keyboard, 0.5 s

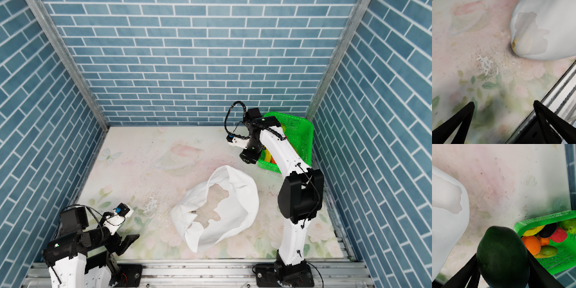R 151 713 531, -3 97 24, 46 -20 87, 59. L -307 768 248, 44 74 51, 75 0 -66, 94. Camera 880, 1 77 64, 100 -1 0

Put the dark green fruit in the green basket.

R> d75 r11 w78 i6 q3 l4 x40
